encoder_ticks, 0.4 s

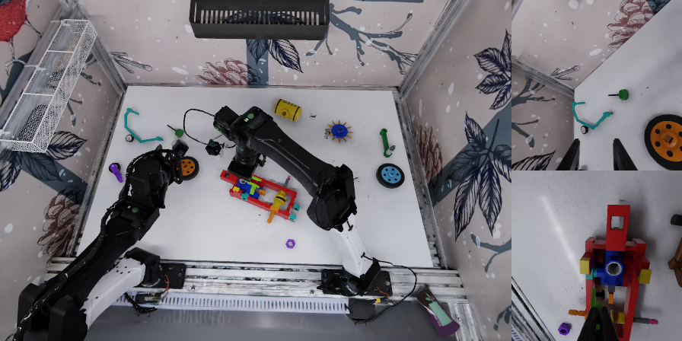R joints 49 127 128 -88 -6 -20, 273 37 146, -5 13 -99, 93 -36 -9, 5. L joints -18 51 26 4 -23 38, 319 269 194, 94 12 -31, -14 -70 -70, 28. Camera -100 -22 908, 45 3 -89, 4 -100 -1
2610,3495,3505,1047,1981,1818,5,1839,2624,2348,2094,1783,2481,28

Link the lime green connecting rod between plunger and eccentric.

2627,3482,3463,1047,2040,1846,0,1842,2624,2344,2098,1783,2487,28
